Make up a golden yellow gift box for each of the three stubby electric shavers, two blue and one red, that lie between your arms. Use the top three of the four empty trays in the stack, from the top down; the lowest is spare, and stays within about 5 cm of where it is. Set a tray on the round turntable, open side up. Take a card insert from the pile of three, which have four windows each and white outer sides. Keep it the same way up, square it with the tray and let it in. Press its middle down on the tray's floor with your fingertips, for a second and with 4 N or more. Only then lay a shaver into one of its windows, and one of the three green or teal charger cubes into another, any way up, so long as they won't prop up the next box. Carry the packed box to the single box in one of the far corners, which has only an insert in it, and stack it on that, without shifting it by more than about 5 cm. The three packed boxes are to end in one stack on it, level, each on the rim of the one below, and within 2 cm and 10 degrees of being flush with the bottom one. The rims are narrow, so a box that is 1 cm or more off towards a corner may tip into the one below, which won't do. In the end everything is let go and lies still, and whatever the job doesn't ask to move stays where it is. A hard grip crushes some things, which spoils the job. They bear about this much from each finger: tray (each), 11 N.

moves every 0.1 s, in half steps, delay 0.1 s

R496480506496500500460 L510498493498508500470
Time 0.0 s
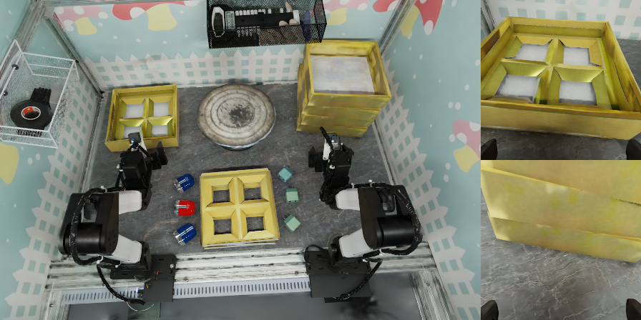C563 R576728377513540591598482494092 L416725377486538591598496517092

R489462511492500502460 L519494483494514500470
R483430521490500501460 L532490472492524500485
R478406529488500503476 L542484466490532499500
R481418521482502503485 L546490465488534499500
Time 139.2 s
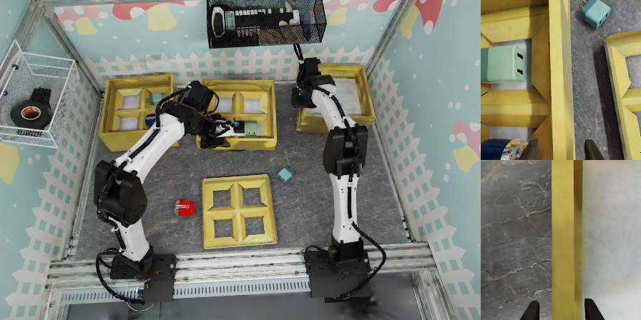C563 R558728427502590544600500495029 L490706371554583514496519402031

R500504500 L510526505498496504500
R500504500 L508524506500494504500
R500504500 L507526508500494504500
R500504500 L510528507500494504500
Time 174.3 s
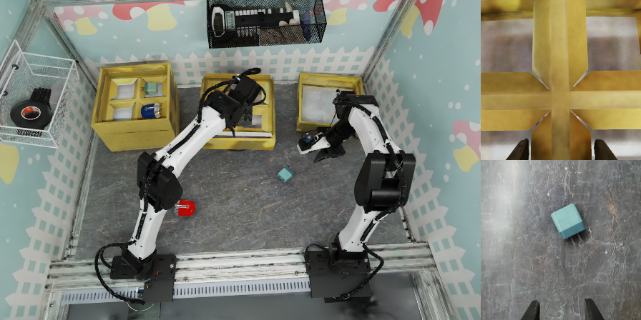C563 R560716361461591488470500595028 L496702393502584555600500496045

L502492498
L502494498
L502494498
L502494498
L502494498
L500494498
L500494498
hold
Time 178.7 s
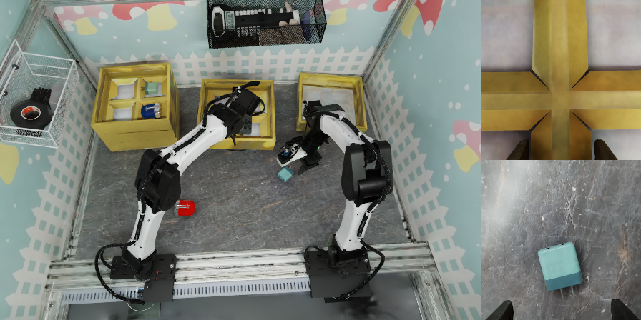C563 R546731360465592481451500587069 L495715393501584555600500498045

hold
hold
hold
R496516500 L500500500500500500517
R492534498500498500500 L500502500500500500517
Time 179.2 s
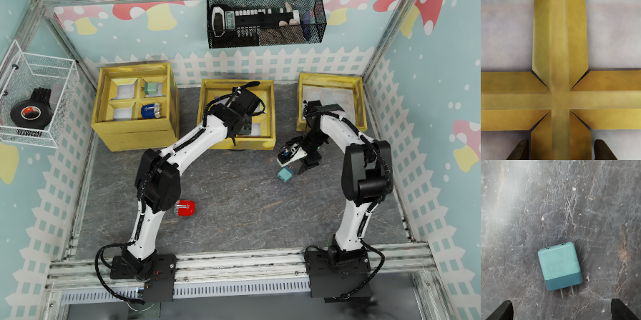C563 R546731361465592481451500587069 L495715393501584555600501498048

R488544495 L500486502500500500510
R489550489 L500472502
R491542489 L499464518
R492534494 L500462532
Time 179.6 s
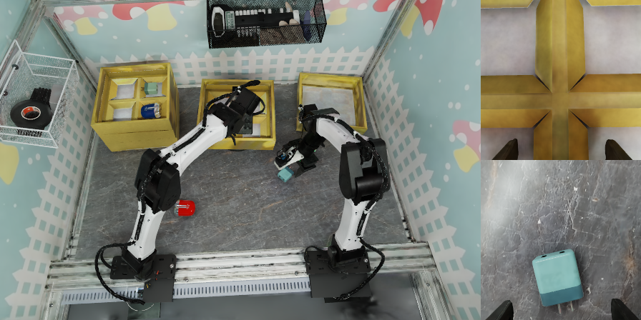C563 R544737360465592480449499586069 L496711394502583556600499498061

R492528494 L496480538500500502500
R494522494 L490522525492502507500
R494522492 L489556515485504513500
R495524490 L493560516485504513500
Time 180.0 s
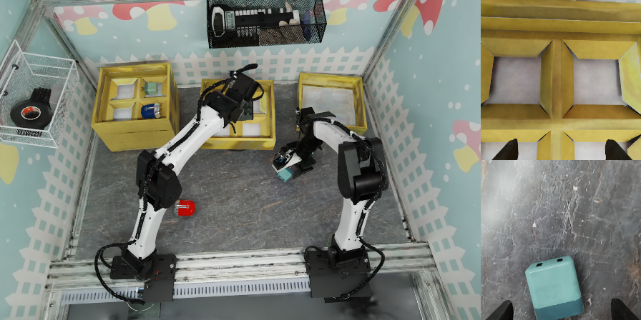C563 R543739360465592481449498586069 L496702399504579561600495500061

R495524488 L499550518487504509500
R497524486 L499542518490504507500
R497522488 L497538512492504506500
R495522488 L498538506490506505500
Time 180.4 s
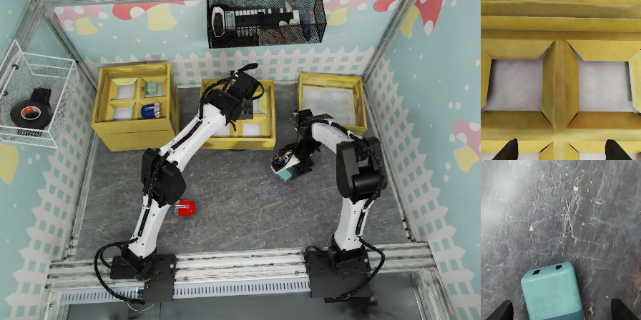C563 R542742360466592481449498586069 L496704402502580560600497500061

R495524488 L500540502490506507500
R495522488 L502540500490506505500
R497518488 L502540500490506505500
R499512490 L502540500490504505500
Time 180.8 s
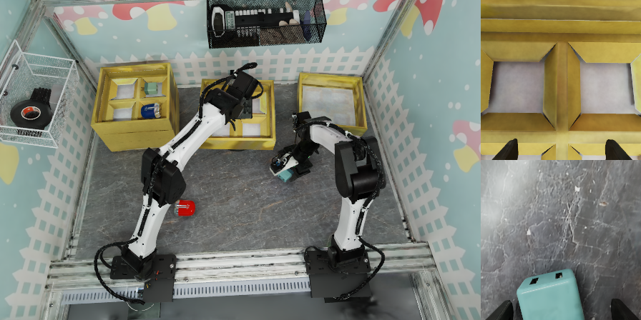C563 R541744359466592481449498586069 L495704402502580560600498499061

R501510490 L502538500490504505500
R501508488 L502528500492504504500
R501508488 L502510498
R501508488 L502494498
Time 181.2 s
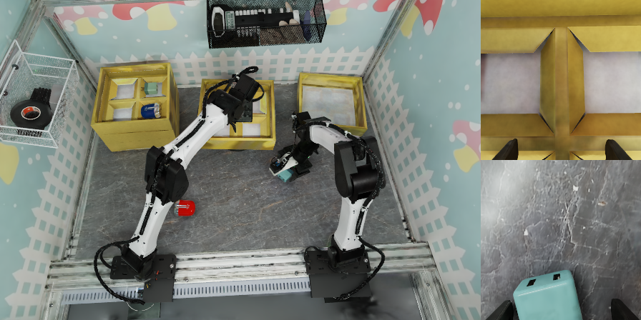C563 R541744360466592482449498586069 L495710402501583556600501498061

R501506490 L502488500
R498504494 L502488502
L500488502
L500492500
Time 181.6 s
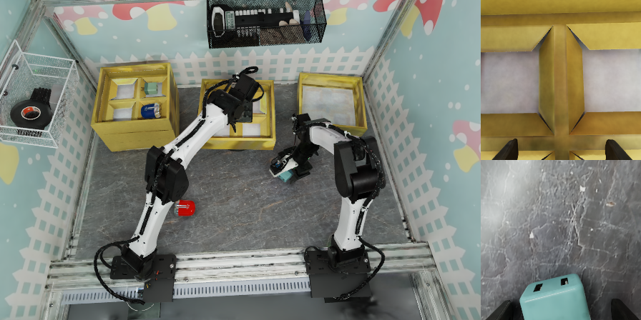C563 R541745358466592480450500586069 L496710402501583555600500497061

hold
hold
L498498500502498500460
L498498500502498500460
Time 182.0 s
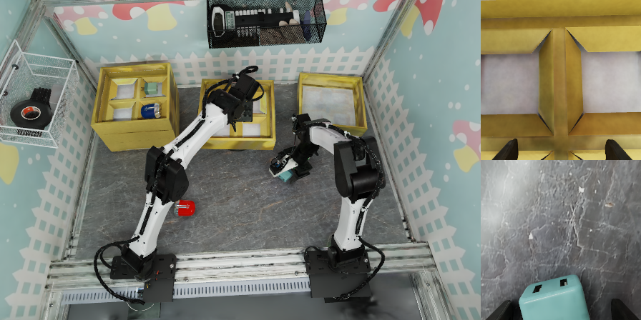C563 R541745358465592480450500587069 L496709402502583556600500497042

L498498500502498500464
L500496500502498500483
L500494500502498498494
L500492502
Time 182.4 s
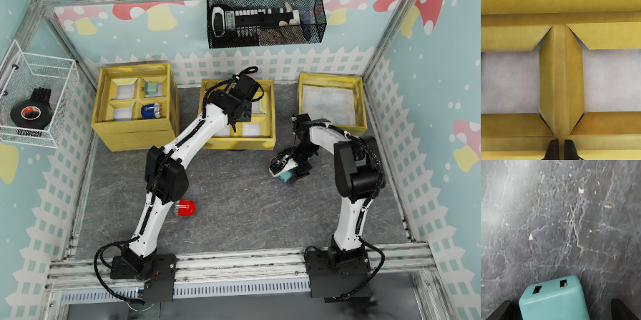C563 R541745358465592480450500587069 L495710402501583555600500497002

L500492502
L500490500
L500490500
L500492500
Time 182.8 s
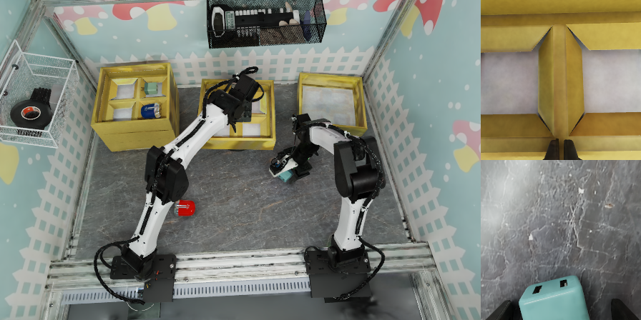C563 R541745358465592480450500587069 L496710402501583555600500497002

L500502500
L500514500
L498524498498500502500
L500530496
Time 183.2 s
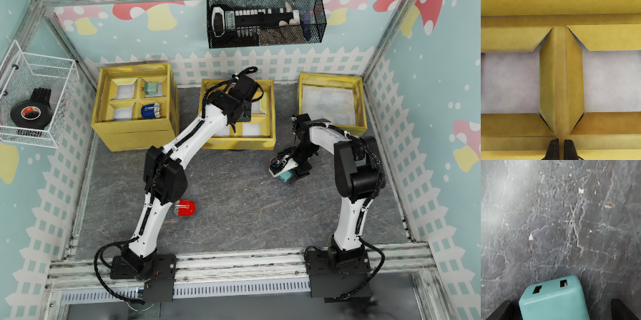C563 R541745358465592480450500587069 L495711402502583556600500497002

L498534492494502504500
L497538488490502505500
L497536488488502505500
L495546484486502507500
